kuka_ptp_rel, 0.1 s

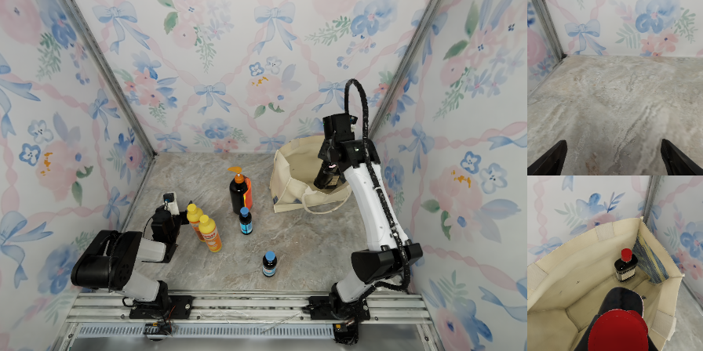R joints 13 93 115 -68 25 29, 403 -286 365, 70 -27 -66, -41 -91 -6, 25. L joints -2 88 13 59 -8 -1, 362 311 93, 95 10 -29, 10 -100 -2, 92. Camera -126 -41 889, 63 0 -78, 0 -100 1

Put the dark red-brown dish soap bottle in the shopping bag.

R: PTP_REL {A1 -0.13, A2 0.06, A3 -0.63, A4 0.53, A5 -0.06, A6 0.27}
R: GRIP(0.0)
